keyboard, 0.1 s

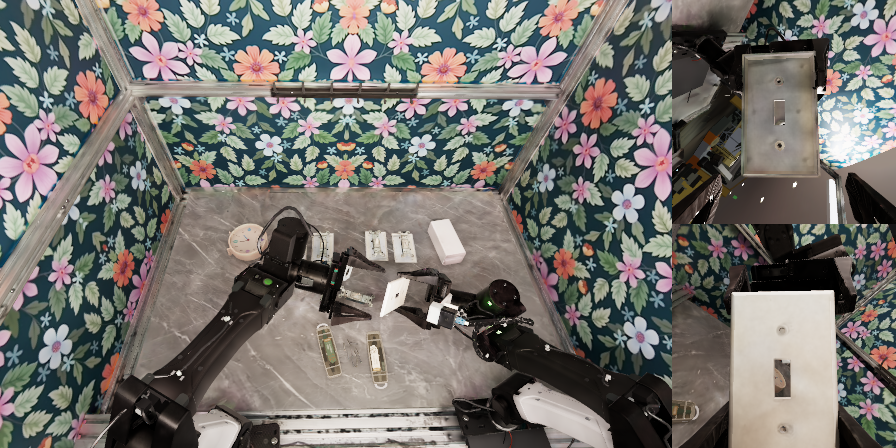R 143 654 333, -98 -9 18, 19 -71 68, 66. L 77 600 303, 97 15 -19, 24 -74 63, 91. Camera 923, 1 79 61, 100 -2 0

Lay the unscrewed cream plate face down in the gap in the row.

R> a1 r1 s1 i1 q1 j1 x41 L> r2 s1
